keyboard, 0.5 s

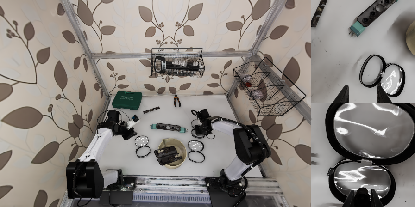R 282 852 462, -2 96 26, 100 1 4, 20. L -171 738 419, 49 80 35, 59 -1 -81, 37. Camera 887, -3 75 66, 100 4 0

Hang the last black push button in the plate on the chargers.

R> a35 r30 w13 i1 q17 l1 x3 L> d2 f2 w11 e1
